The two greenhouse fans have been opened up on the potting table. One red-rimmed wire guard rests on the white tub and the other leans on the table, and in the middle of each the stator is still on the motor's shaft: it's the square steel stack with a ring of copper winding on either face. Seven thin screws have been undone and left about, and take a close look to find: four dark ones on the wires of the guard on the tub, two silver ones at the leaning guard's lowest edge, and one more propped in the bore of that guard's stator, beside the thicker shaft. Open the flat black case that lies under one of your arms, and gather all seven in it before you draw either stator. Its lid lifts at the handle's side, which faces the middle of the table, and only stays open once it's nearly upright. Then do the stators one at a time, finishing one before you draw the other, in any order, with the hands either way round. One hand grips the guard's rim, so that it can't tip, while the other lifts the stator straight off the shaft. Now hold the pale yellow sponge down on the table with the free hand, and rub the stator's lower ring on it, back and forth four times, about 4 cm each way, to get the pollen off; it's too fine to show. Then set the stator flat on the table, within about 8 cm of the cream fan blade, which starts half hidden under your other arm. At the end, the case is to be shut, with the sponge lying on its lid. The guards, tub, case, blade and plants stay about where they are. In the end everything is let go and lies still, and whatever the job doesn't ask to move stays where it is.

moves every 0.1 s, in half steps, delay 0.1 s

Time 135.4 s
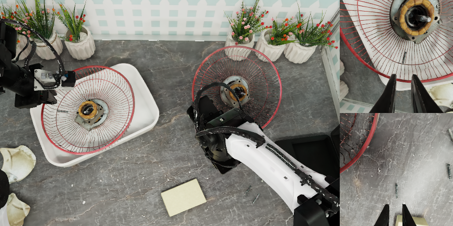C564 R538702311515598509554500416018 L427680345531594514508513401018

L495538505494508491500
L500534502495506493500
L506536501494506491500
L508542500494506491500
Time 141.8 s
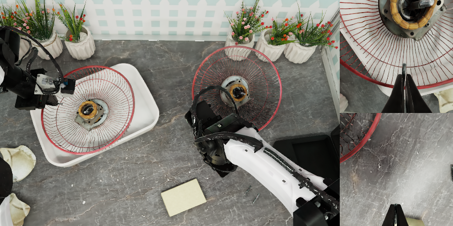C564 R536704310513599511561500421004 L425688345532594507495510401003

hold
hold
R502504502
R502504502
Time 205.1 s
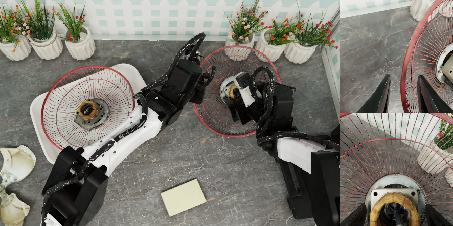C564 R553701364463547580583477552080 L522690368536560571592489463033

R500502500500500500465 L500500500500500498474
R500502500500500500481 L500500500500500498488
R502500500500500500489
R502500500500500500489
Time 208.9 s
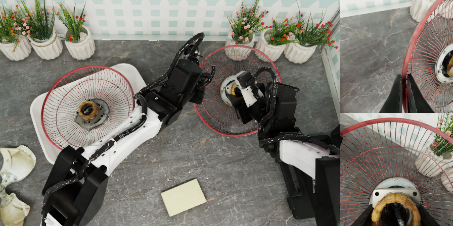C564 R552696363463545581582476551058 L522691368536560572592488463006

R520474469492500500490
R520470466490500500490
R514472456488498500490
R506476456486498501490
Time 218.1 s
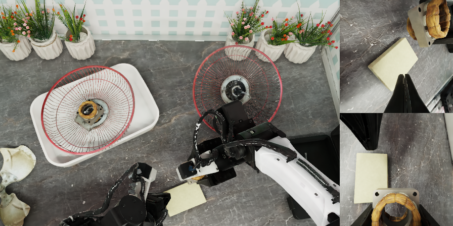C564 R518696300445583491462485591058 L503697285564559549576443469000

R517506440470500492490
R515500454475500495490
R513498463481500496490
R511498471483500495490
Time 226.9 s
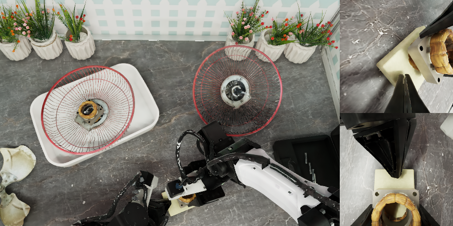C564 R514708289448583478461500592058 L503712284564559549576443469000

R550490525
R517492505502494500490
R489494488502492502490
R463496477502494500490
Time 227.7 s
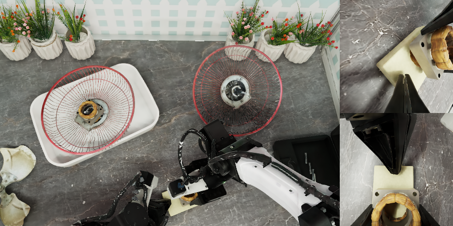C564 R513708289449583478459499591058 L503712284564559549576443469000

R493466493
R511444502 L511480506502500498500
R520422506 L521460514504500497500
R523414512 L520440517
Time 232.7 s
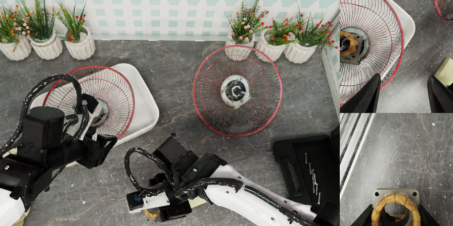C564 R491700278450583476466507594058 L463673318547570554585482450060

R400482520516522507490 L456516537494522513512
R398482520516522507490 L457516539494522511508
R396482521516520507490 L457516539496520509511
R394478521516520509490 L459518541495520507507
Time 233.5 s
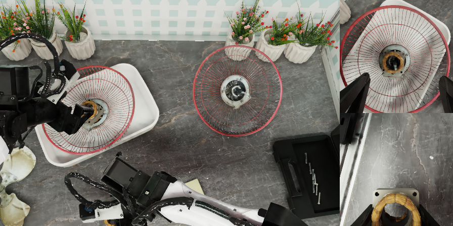C564 R467703272451585481477509597058 L445671338543573554580496440088

R390470520517522513490 L491534508490512500495
R390468520517522513490 L504544497489510498493
R389468518519522513490 L516568491487508496494
R391468513519520513490 L522586496487506494500
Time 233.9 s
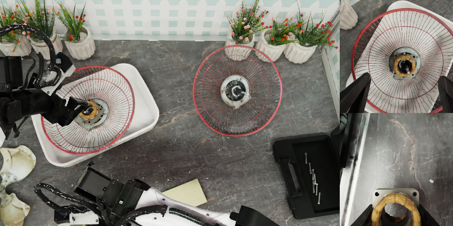C564 R454704269450585484482508598058 L442672342543573553578500438085

R394468511517520513490 L522596496487506494500
R396468510516522511490 L522590498489504494500
R396468512516522511490 L520560496491504494500
R399468514517522513490 L517538495493502495500
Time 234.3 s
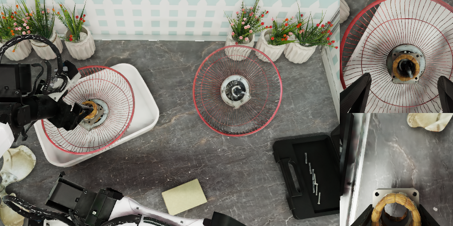C564 R441705266450586486487508599058 L443681343543574551577498437084

R422466519517520513490 L513528491493502495500
R437478521517518513490 L512530487491502494500
R448486525516516511490 L511534486489502494500
R448484527517514513490 L511534484487502494500
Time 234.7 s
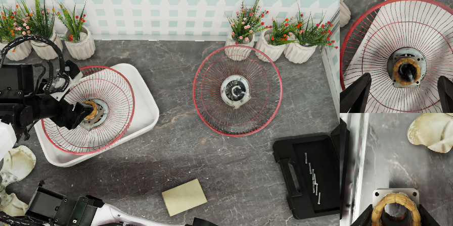C564 R433708264451586488491508599058 L443681344544573552577500436084

R452484528517512515490 L509530486489502494500
R458478527518510517490 L508522488491502496500
R460480526520510518490 L506514491493500497500
R460486526520510518490 L503504495
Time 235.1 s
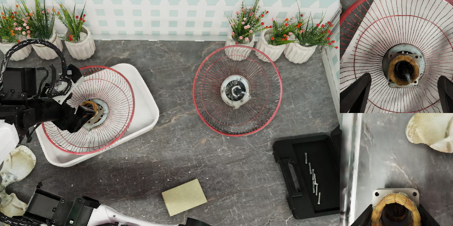C564 R432711264452587489493509599058 L444685342545574549577496436084

R462486526520510517490
R468492525517510513490
R470498524517508513490
R470504524517508513490
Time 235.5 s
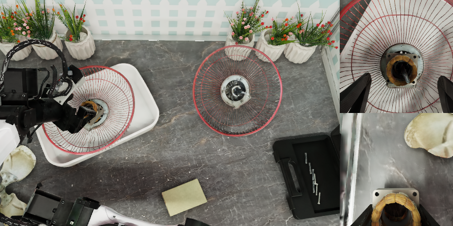C564 R430711265449586490493507599058 L445685342546575548577494436084

R472504524516508511490
R476504523516508509490
R480504522516508507490
R480504522516508507490
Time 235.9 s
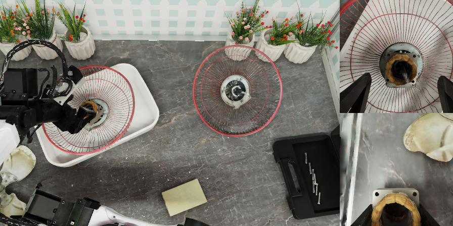C564 R429711265447584491493507600058 L445686342546575548577494436084

R480504522516508507490
R480504520516508507490
R482504520513508506490
R487504519511508504490
R493502516509506502490
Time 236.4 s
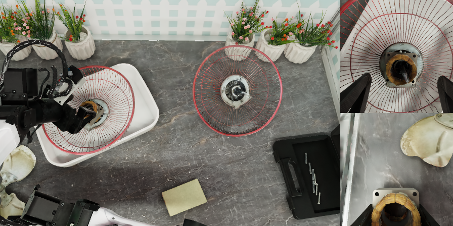C564 R427711266445583494494503600058 L445686342546575548577494436084

R498502511506504501490
R502502508
R503502504
R504502501
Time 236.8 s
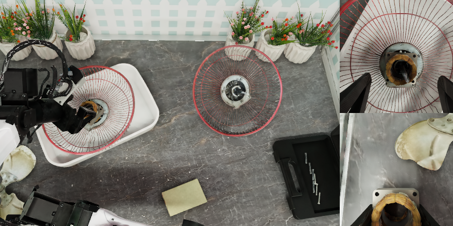C564 R426711267444583498496500600058 L445686342546575548577494436084

R504502501
R504502499
R504502499
R504502499
R504502499
R504502499
R504502499
R504502499
R504502499
R504502499
R504502499
R504502499
R504502499
R504502499
R504502499
R504502499500500498524
R504502499500500498524
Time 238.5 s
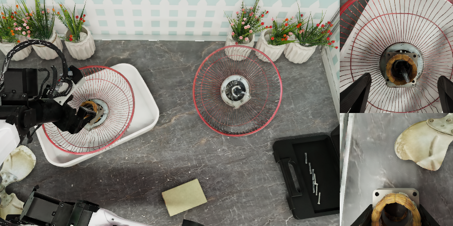C564 R426711267444583498496499600061 L445686342546575548577494436083

R502500500500500498516
hold
R500496500
R498494500
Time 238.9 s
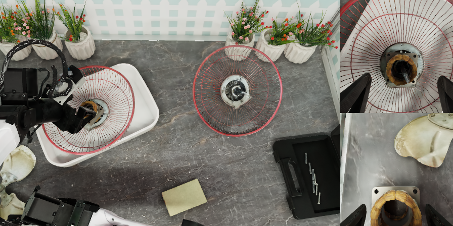C564 R427712267445584499496499600080 L445686342546575548577494436083

R510484500
R523474502
R543458502
R554434504
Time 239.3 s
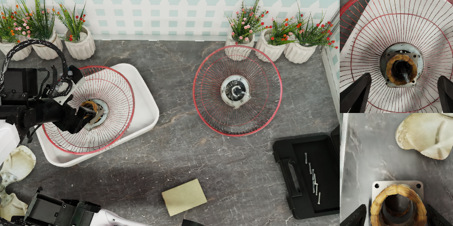C564 R430714267448585498496500600080 L445686342546575548577494436083

R556416507502500512500
R555412511503500514500
R558426513501500514500
R561442508500498510500
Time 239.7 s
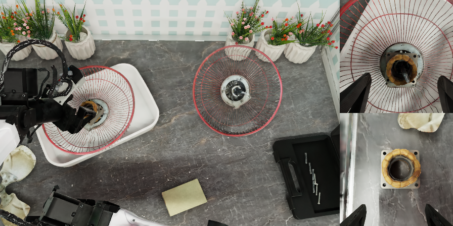C564 R442706266449586498497500600080 L445686342546575548577494436083

R565452510500500510500
R565454512500502510500
R560448525500508510500
R552444537500512512500
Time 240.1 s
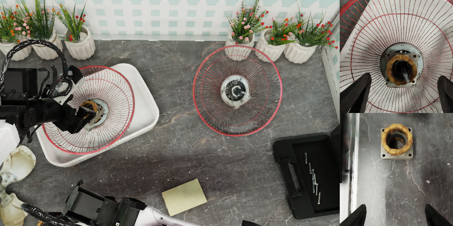C564 R454701268449586499499500600080 L445686342546575548577494436083

R541444553498520513495
R536450560498526511495
R528454568496532511493
R528458570496538509495
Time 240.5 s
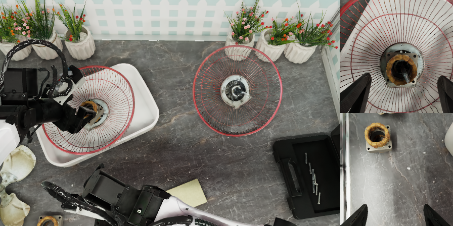C564 R461694276446584505509500600075 L445686342546575548577494436083

R529458574495540507493
R527456576495542507500
R526450579498542509494
R522440581498544511500
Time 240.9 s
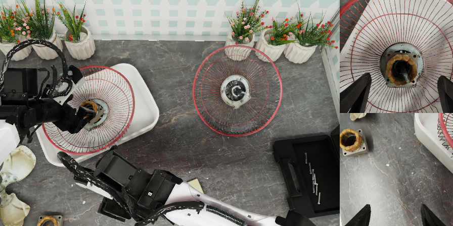C564 R466692287447584513527502596067 L445686342546575548577494436083

R521438584498544513494
R523436583498544513500
R525440583500544512494
R524446581498544513500
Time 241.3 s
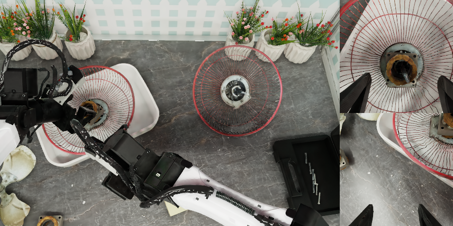C564 R469686300447582523546505589060 L445686342546575548577494436083

R526450580498544511494
R525452583498544511495
R525458583498544511493
R526470582498544509495
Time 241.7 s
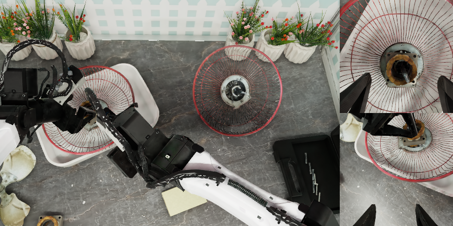C564 R473677312448579534563508578053 L445686342546575548577494436083

R528482582495544507494
R528484582495544507500
R529480584496544509494
R529476584496544511500
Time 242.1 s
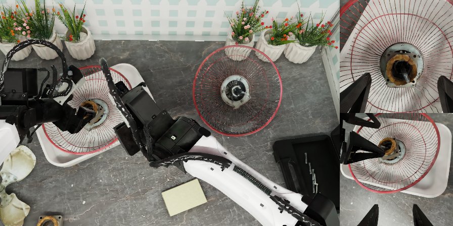C564 R477672324453577543576511564046 L445686342546575548577494436083

R529478584496544511494
R529480584496544511500
R525496583498542509494
R519510578498538509500
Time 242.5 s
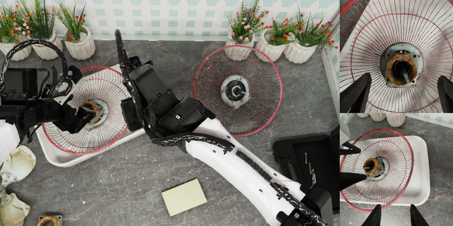C564 R480667336458574552587516547039 L445686342546575548577494436083

R516520558497528505500
R509530545496520503500
R503530536498516502500
R498528533501512504500
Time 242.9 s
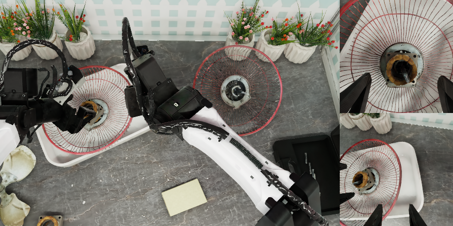C564 R482670344463575555591519536036 L445686342546575548577494436083

R498524533503510504500
R496518531505508505500
R496518531505508505500
R496520529505508503500
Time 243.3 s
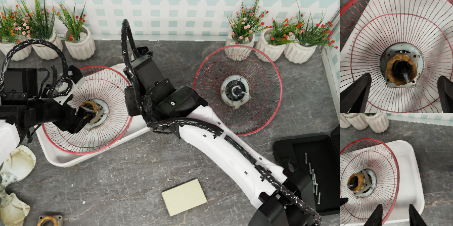C564 R482673345464575555592519534036 L445686342546575548577494436083

R497526527503506504500
R497528527502506502500
R498522523502506502500
R500518520502506502500
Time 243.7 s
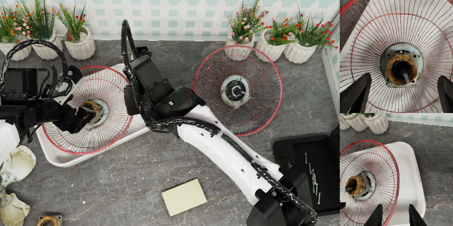C564 R481675347464575556592519534036 L445686342546575548577494436083

R500514518502506502500
R500510518503506504500
R500510518503506504500
R502510518503506504500
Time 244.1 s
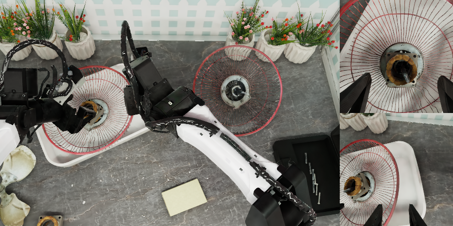C564 R481675347464574556592520533036 L445686342546575548577494436083

R503510514
R502508510
R501508504
R500506500
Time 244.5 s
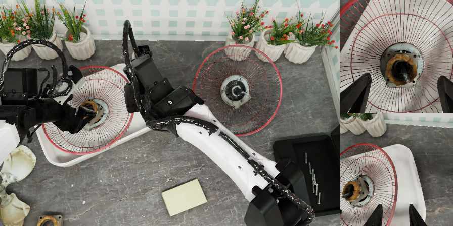C564 R481676349464573558593521531036 L445686342546575548577494436083

R502504498
hold
hold
hold
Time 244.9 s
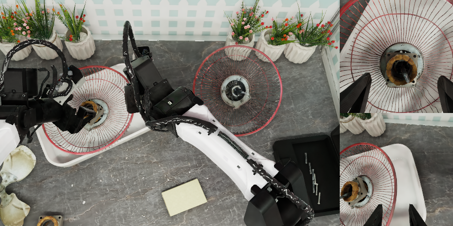C564 R481677349465573558593520531036 L445686342546575548577494436083

hold
R495508505498498500500 L503510504
R490516512496498501500 L505522505498502500500
R482530522494498501500 L506538509
R475536529493498504500 L508550511496502499500
R482524520493498504500 L509536506
R484520513495498503500 L511536502
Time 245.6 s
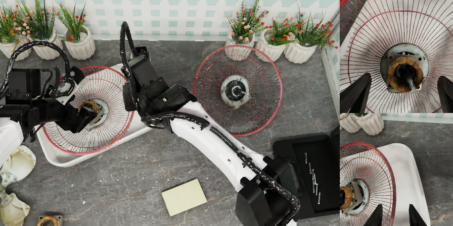C564 R479683353465575557593521530036 L445690344546575547577494436083

R485514509 L512534498
R485506507 L509534494
R483510507 L509538492
R484508509 L509536492
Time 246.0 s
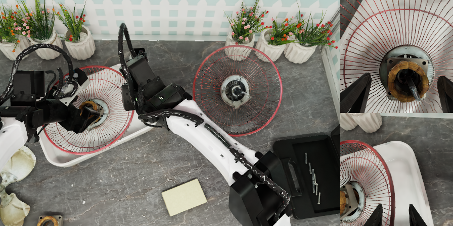C564 R478687355466576555593521530036 L446693345546575548576494436083

R484504509 L509532492
R485498507 L506526491
R487490505501498506500 L506520491
R487486505501498506500 L504516491
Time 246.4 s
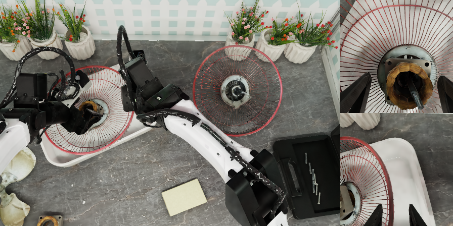C564 R478690355466577554593520529036 L446695345546575548576494436083

R487486505501498506500 L504518489
R489486504501496506500 L504518489
R490488502 L504516489
R492490502 L503510493
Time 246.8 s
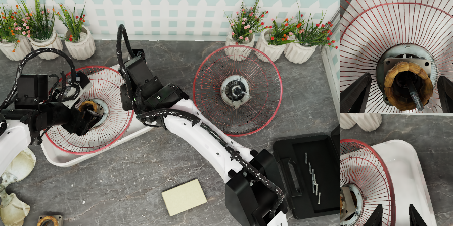C564 R477690356465576555593522530036 L446697344546575547576493436083

R494492501 L502504498
R498496500500500500471 L500502500498500500462
R500502500500500500471 L500500500500500500462
R502504500500500498487 L500500500500500500480
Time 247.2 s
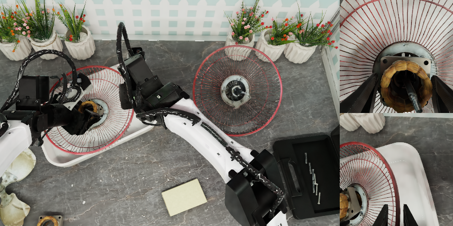C564 R476688356463575555592523530013 L447698344546575546576493436061

R500504498 L498500500500500500488
R500504498 L498500500500500500488
R498504498 L498498500500500500488
R500504498 L498494502
R500504498 L499488504502500500490
L499486504
L499480504
L499474506504500499490
L499474506
L499476506
L499476506
L499474506
L499474506
L499474506
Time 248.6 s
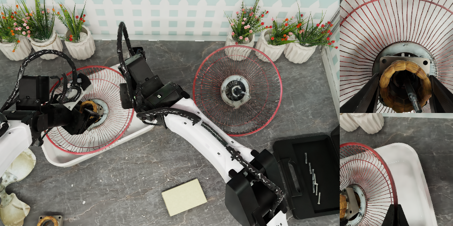C564 R476688356464575555593523530005 L447698344547576546576492436058

L499476506
L499476506
L502478508506502499490
L504478507508502498490
